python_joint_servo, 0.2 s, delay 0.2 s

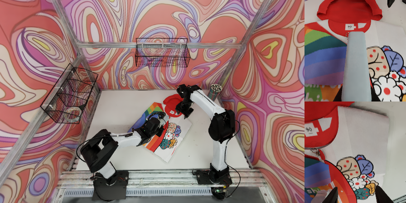R joints 22 118 108 -81 -4 66, 360 -149 136, -4 6 -100, -71 -70 -1, 49. L joints -49 92 43 14 -8 -6, 306 -1 104, 65 -50 -58, -61 -79 0, 24. Camera -126 66 878, 64 -1 -77, -1 -100 0
right.servo_j([0.381, 2.067, 1.892, -1.408, -0.078, 1.160])
right.gripper.move(0.049)
left.servo_j([-0.859, 1.609, 0.748, 0.238, -0.147, -0.105])
left.gripper.move(0.024)

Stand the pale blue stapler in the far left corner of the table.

right.servo_j([0.374, 2.086, 1.946, -1.462, -0.064, 1.144])
right.gripper.move(0.050)
left.servo_j([-0.723, 1.538, 0.695, 0.252, -0.113, -0.067])
left.gripper.move(0.000)
